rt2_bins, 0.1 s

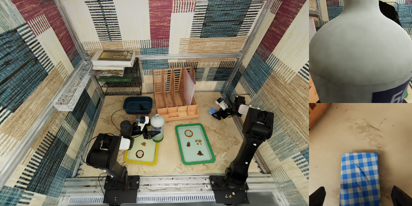R 481 -381 40, 53 39 -75, 58 -82 -2, 91. L 255 98 199, 15 -99 5, -99 -15 1, 66. Camera -160 91 882, 66 3 -75, 1 -100 -3

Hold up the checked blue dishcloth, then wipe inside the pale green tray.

0 128 128 126 128 128 128 0 128 128 128 128 128 128 183
